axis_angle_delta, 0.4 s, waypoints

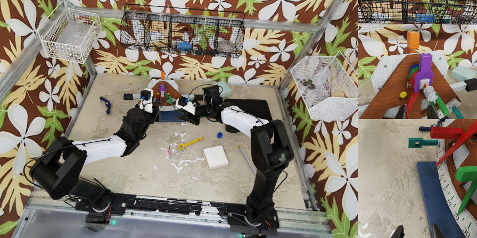R 380 18 137, 15 83 -53, 98 -8 16, 30. L 386 126 226, 97 -25 -4, -25 -97 3, 24. Camera -158 2 876, 57 2 -82, 8 -100 3

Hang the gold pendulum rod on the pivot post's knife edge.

right position: -4.3 -2.1 -3.1; rotation: -0.90 -0.07 0.43 30.7; gripper: 3.0
left position: -0.2 3.3 -3.4; rotation: -0.20 0.09 -0.98 33.2; gripper: 2.9
